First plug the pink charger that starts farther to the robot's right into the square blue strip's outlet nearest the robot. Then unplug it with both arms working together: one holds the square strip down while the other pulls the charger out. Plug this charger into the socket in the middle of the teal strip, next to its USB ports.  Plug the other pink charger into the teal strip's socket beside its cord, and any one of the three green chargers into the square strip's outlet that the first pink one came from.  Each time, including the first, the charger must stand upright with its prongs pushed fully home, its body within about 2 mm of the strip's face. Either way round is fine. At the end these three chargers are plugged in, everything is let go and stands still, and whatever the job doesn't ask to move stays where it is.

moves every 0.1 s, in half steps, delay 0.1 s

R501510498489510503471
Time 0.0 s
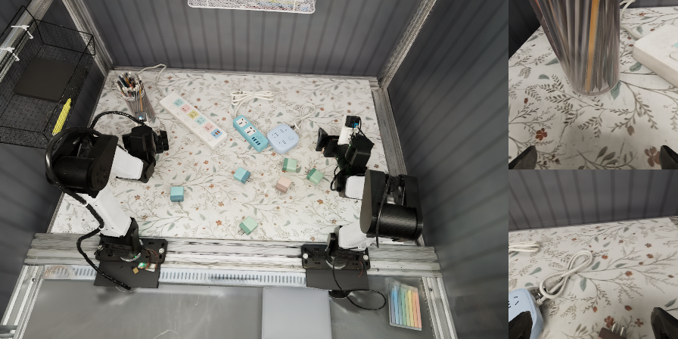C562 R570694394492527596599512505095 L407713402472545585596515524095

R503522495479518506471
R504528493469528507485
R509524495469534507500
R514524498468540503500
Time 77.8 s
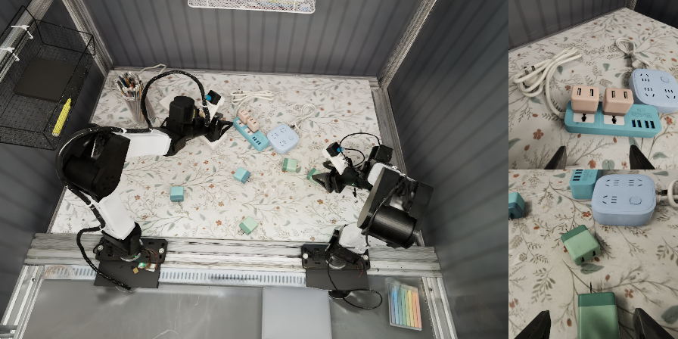C562 R558710363433557548563510577067 L481694404569543558567492426049

R507502496517502493500 L506472505513506494500
R505504494517502493500 L504474505513504494500
R504498501515500493500 L504478505509502495500
R506496505511500497500 L503486503508502498500
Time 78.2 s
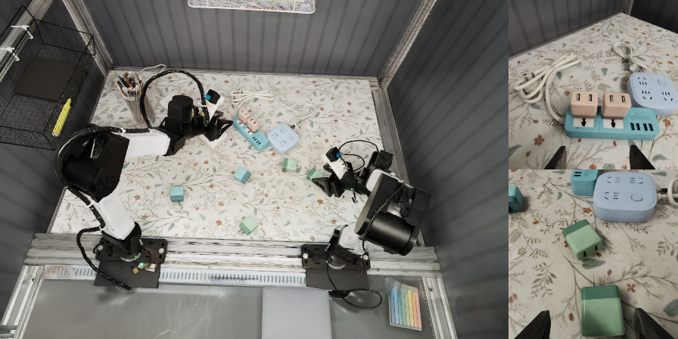C562 R558711360435557551564505577067 L481692404571539558565494424049

R507494508510500497500 L502492501
R506496507508500498500
R504496507508500498500
R504496507508500498500
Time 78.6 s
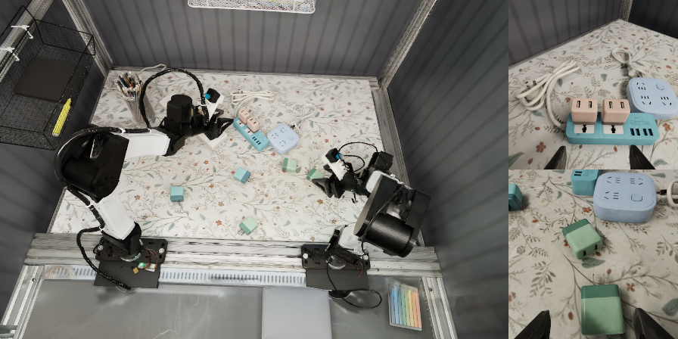C562 R558711361435557551564504577067 L482690405572537558564495423049

R504496505506500500500 L500504500
R501496504
hold
hold
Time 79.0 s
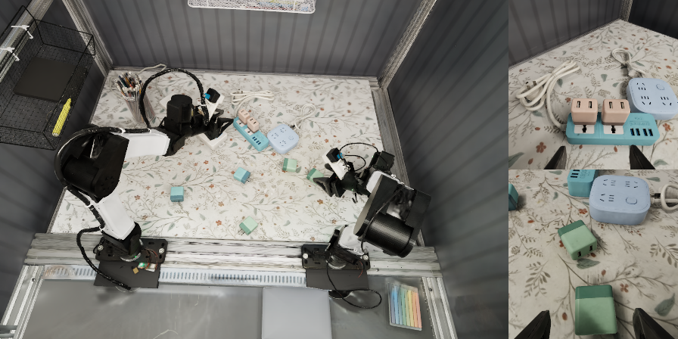C562 R559710362436556553564501577067 L482690405572537558564495423049

hold
hold
hold
hold
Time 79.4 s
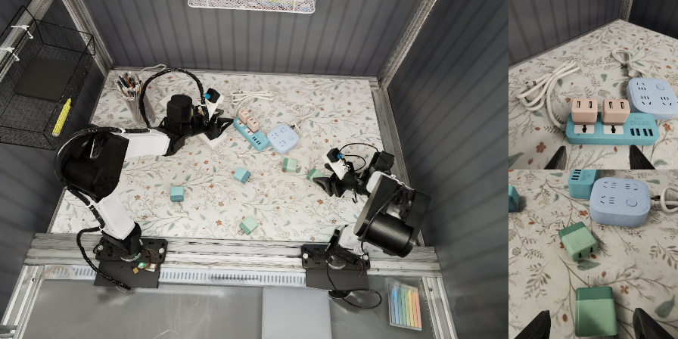C562 R559710362435555553564501577067 L482690405572537558564495423049

R502514499500498500500
R504528501
R505542503502496499500
R506542505
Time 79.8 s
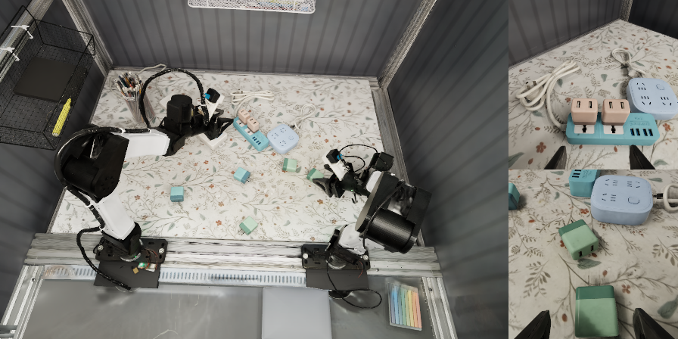C562 R559714361434555552563503577067 L482690405572537558564495423049

R506534507506496498500
R507520508506498498500
R506516507506498498500
R504516505
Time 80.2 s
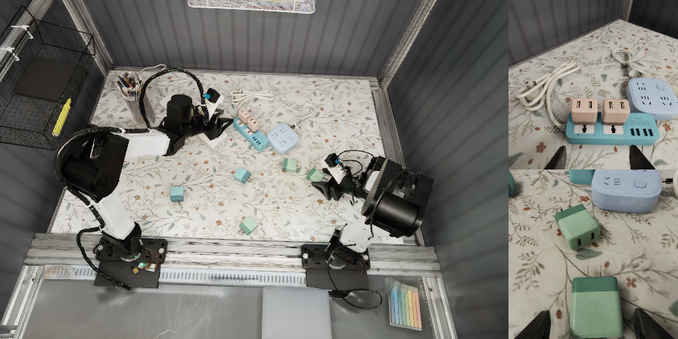C562 R559718362434554552562501578067 L482690405572537558564495423049

R502520501
R502522501
R502516501
R503508503
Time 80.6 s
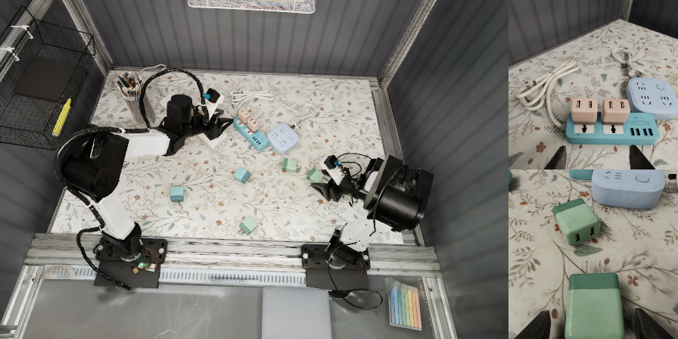C562 R559721362433554551562501579067 L482690405572538558564495423049

R503502503
R502498501500500500462
R502498499498500501462
R502498499498500501480
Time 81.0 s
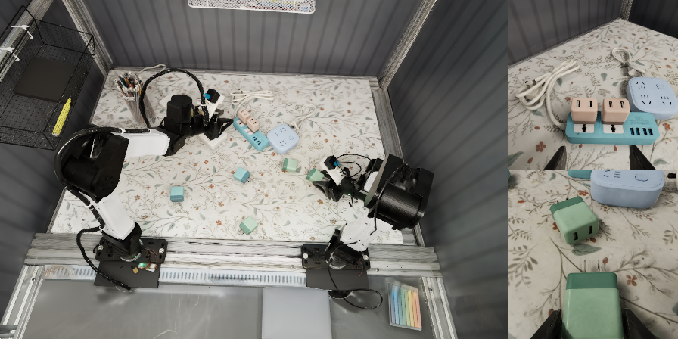C562 R559721362434554552562500579040 L482691404572538558564495423049

R502498499498500501490
R502498499498502501490
R502498501498502501490
R502498501
hold
R502496501
R502496501
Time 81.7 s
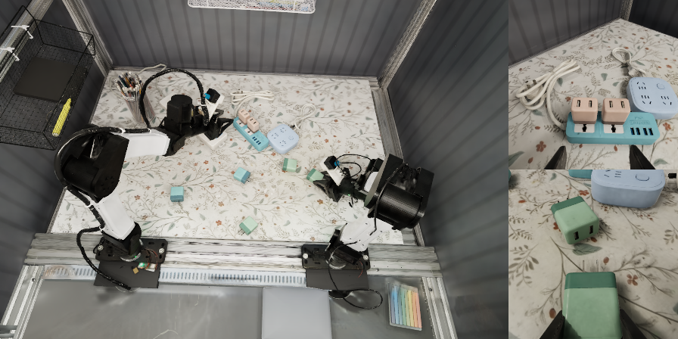C562 R559721362434554552562501579040 L482691405572538558564495423049

R503498503
R503500503
R503500503
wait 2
R497470509499498496490
R491442513498496494490
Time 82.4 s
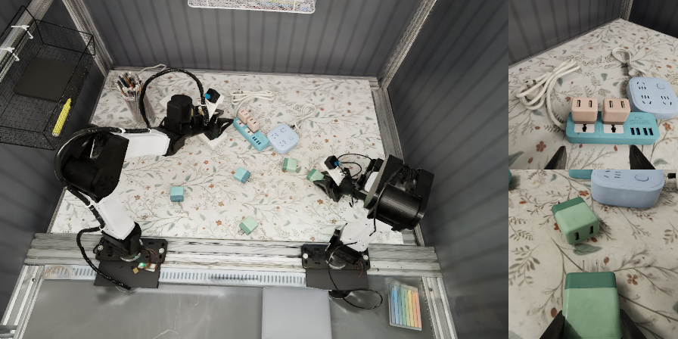C562 R559720362434554552562501578040 L482691405572538558564495423049

R485428519494488481490
R474436518486480469490
R470462513476478461490
R473480508470478457490
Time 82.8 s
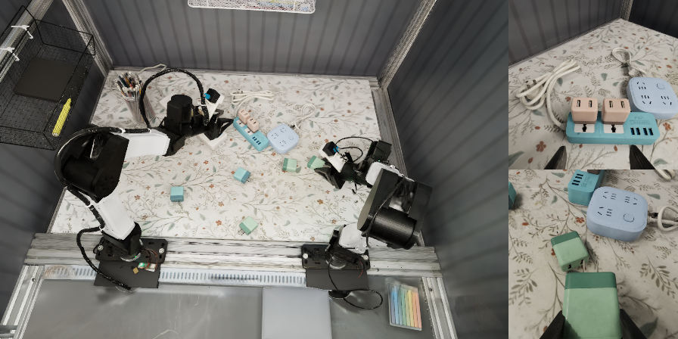C562 R556705369436560547553491584040 L482691405572538558564495423049

R479492506472480454490
R483494507475478451490
R486500508478476448490
R486502510480474448490
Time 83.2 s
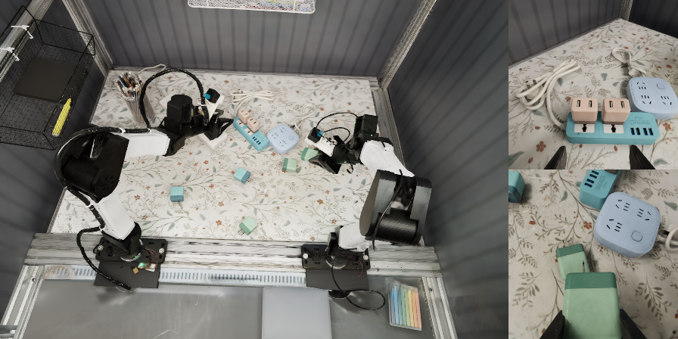C562 R551700373445576533540489591040 L482691405572538558564495423049

R489502514484474446490
R492502515486472446490
R494504516490470445490
R494504516492470444490
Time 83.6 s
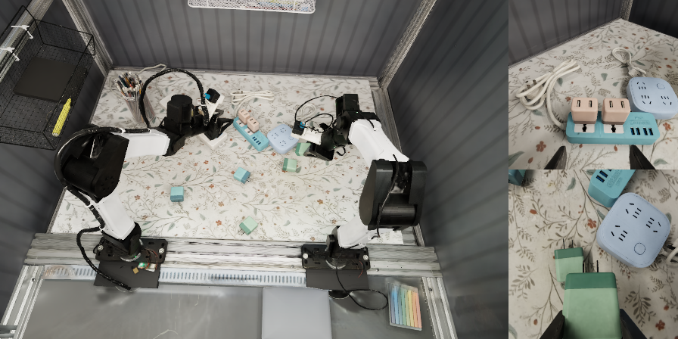C562 R545697378461590521520486597040 L482691405572538558564495423049

R497504518494468443490
R497502518494468443490
R498502521495466443490
R500504521496466445490
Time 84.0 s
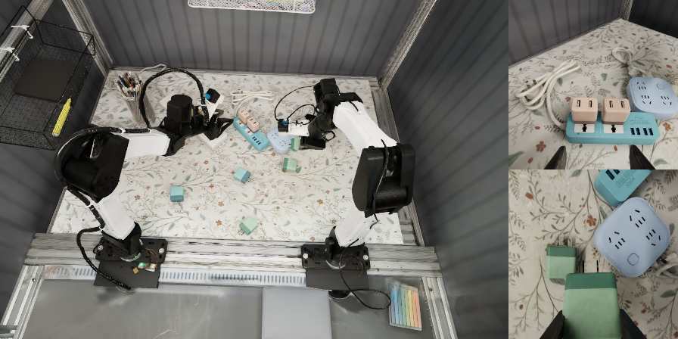C562 R541695382477596516503484599040 L482691405572538558564495423049

R500504521498464444490
R502504520500464444490
R502504520502464443490
R502502522502464443490
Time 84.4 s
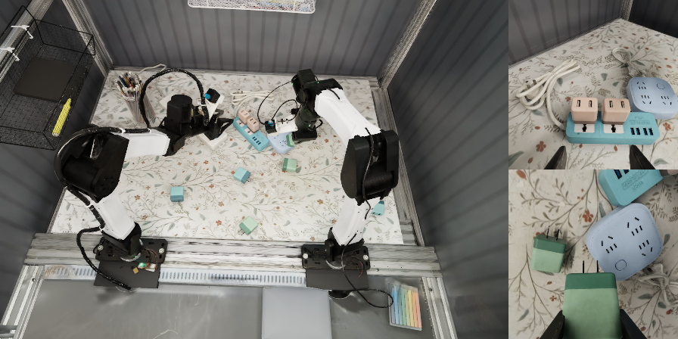C562 R537694387495599515483484597040 L482691405572538558564495423049

R503504524504464443490
R504504526504462443490
R505506524506462442490
R506504525507462441490
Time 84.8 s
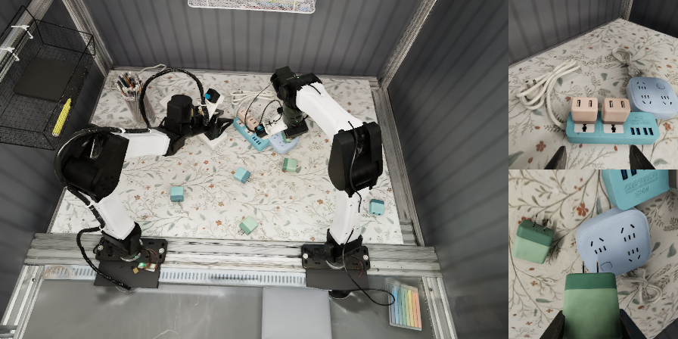C562 R534695391513597518464488592040 L482691405572538558564495423049

R508506527510462443490
R508504527509464445490
R511504524509472453490
R511504524509478460490
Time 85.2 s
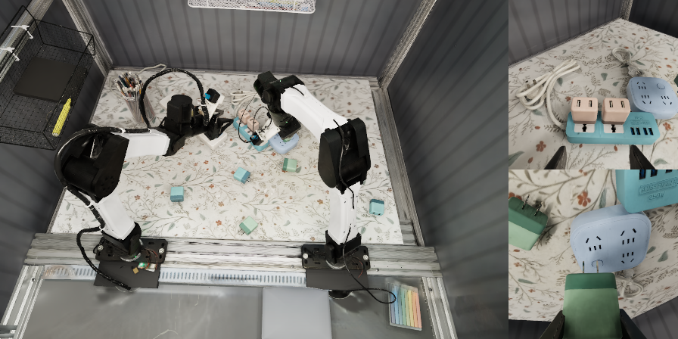C562 R532697393530592524447495585040 L482691405572538558564495423049

R511506522509480466490
R508510521509482468490
R506514521509482468490
R508516514506484471490
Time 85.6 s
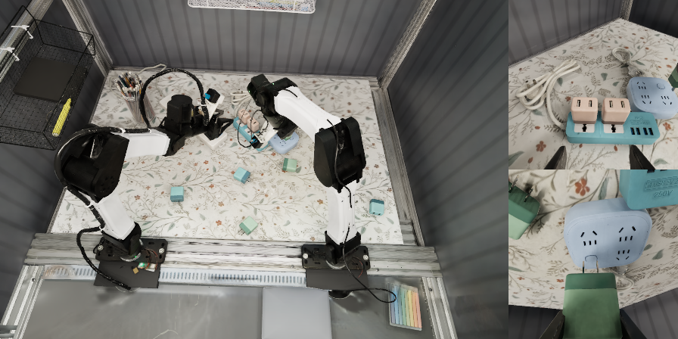C562 R531697395534589529442496581040 L482691405572538558564495423049

R511516509505486474490
R514514504502490479490
R514512504501492481490
R513510502501494481490
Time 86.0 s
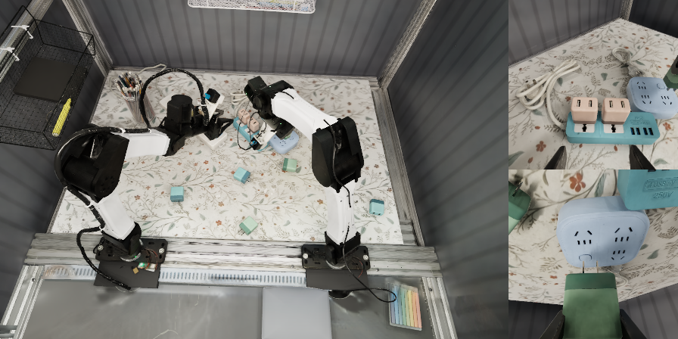C562 R531698397536588532439496579040 L482691405572538558564495423049

R513510502501494481490
R513510500501496483490
R510506499500496487490
R507500502500498494490
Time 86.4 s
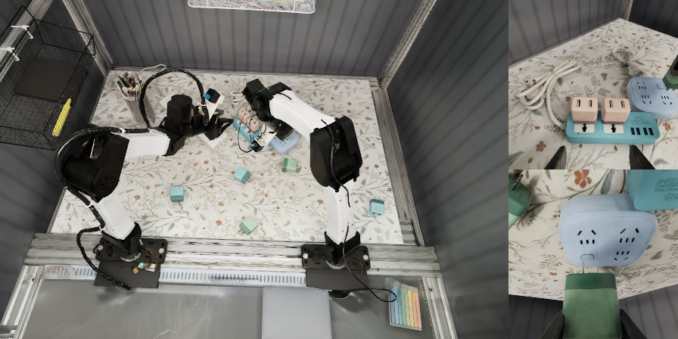C562 R532699396541585533437501578040 L482691405572538558564495423049

R505498503
hold
hold
hold
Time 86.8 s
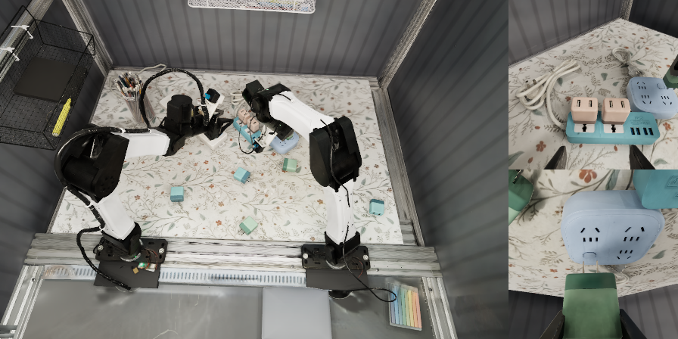C562 R533699397542584533437501577040 L482691405572538558564495423049

hold
R498506499
R495512497
R494518495
R494518495
R494520495
R495520497
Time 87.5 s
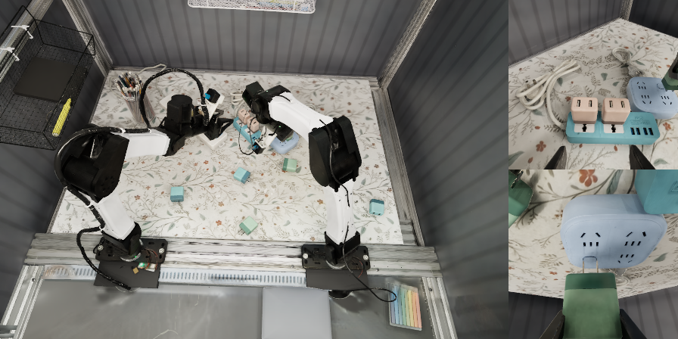C562 R533701397542584533437501577040 L482691405572538558564495423049

R494520495
R495514497
R495508497
R495504497
